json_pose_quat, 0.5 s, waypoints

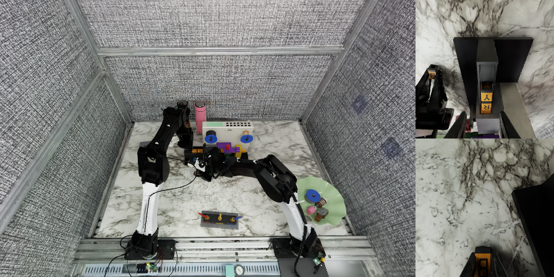R 349 120 14, 17 68 -71, 97 -25 -1, 16. L 453 152 119, 1 -26 -96, 100 -1 1, 36. Camera -118 64 887, 63 0 -78, -1 -100 -1
{"right": {"position": [0.349, 0.120, 0.014], "rotation": [0.235, -0.731, -0.568, -0.297], "gripper": 0.016}, "left": {"position": [0.453, 0.152, 0.119], "rotation": [0.097, 0.705, 0.696, -0.091], "gripper": 0.036}}

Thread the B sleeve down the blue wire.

{"right": {"position": [0.348, 0.120, 0.036], "rotation": [0.238, -0.730, -0.566, -0.301], "gripper": 0.000}, "left": {"rotation": [0.097, 0.706, 0.695, -0.091]}}
